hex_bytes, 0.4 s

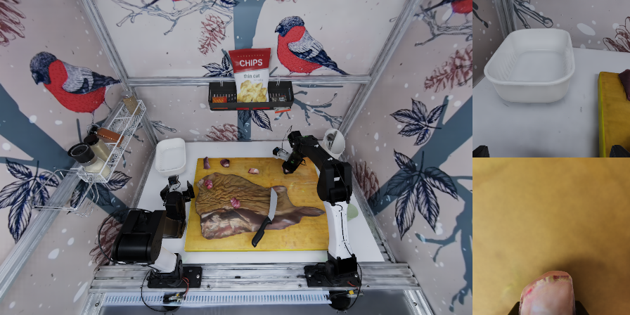R 269 833 613, -12 99 10, 63 0 77, 32. L -281 770 482, -25 24 94, 97 3 25, 85. Camera 876, -1 76 65, 100 1 0

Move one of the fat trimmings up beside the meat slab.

78E7916F487578881FAF8800800800800800800000
